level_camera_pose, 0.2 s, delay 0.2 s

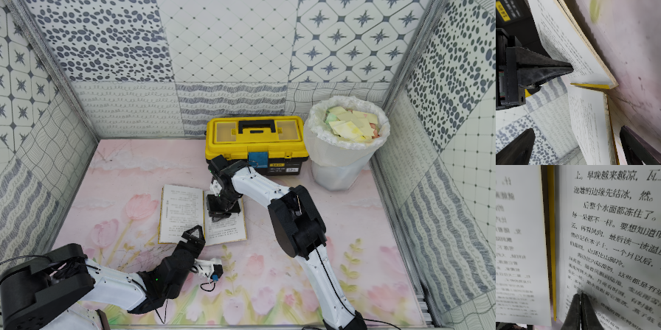R -108 859 470, -39 91 -11, 89 41 22, 0. L -165 821 381, 16 40 90, -44 85 -30, 82. Camera 884, 0 78 63, 100 0 0
R473715368461591489589541522000 L459705345516540590456585470082

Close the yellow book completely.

R475718366464593487590538521000 L458702346518540590450582474083
